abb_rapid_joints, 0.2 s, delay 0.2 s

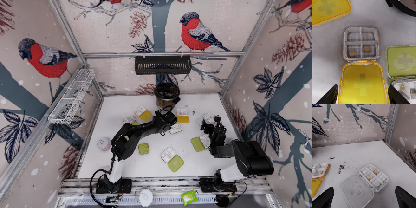R joints 0 87 13 60 11 3, 367 -336 107, 95 -18 -23, -19 -98 -1, 91. L joints -46 118 84 -37 -24 -60, 368 19 51, 52 7 -85, 28 -96 9, 71. Camera -118 50 887, 65 0 -76, -1 -100 -1
T_ROB_R: MoveAbsJ [-0.5,87.3,13.5,59.8,10.8,2.8], vmax, fine, tool0;
T_ROB_R: g_MoveTo 90.6;
T_ROB_L: MoveAbsJ [-46.2,118.2,84.4,-36.7,-23.7,-59.7], vmax, fine, tool0;
T_ROB_L: g_MoveTo 71.1;

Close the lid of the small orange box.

T_ROB_L: MoveAbsJ [-38.9,126.5,106.1,-66.4,-1.4,-69.0], vmax, fine, tool0;
T_ROB_L: g_MoveTo 67.5;
